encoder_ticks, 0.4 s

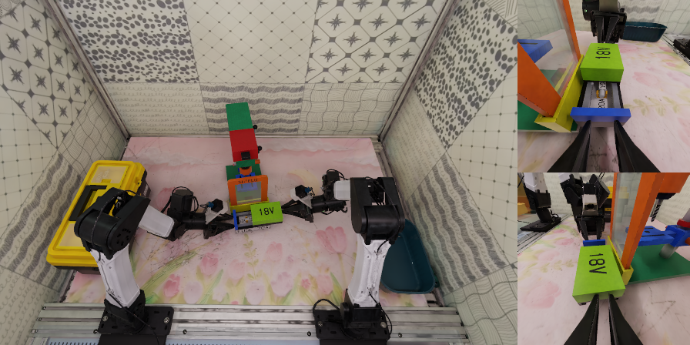R joints 2 120 65 -32 -72 -89, 341 -130 63, -2 95 -30, 100 2 1, 14. L joints -18 111 35 34 52 35, 301 63 36, 18 -90 -39, -98 -21 2, 31. Camera -120 -50 883, 60 2 -80, 2 -100 0
2070,3414,2785,1686,1227,1041,14,1838,3311,2446,2432,2642,2448,31

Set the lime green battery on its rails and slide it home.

2120,3402,2756,1765,1208,1125,15,1834,3312,2451,2440,2645,2448,30
